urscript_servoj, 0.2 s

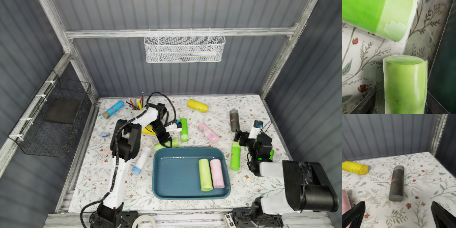R joints -5 84 18 50 0 4, 377 -336 129, 96 -9 -28, -11 -99 -7, 97. L joints -23 137 110 -70 27 48, 370 72 27, -29 -38 -88, -87 -29 41, 65. Camera -123 50 893, 63 0 -78, -2 -100 -2
servoj([-0.0911, 1.4617, 0.3127, 0.8741, 0.0050, 0.0633]) # right
rq_move(0) # right
servoj([-0.4069, 2.3992, 1.9127, -1.2239, 0.4712, 0.8351]) # left
rq_move(85) # left

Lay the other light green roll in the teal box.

servoj([-0.4223, 2.3817, 1.8939, -1.2038, 0.4767, 0.8258]) # left
rq_move(88) # left
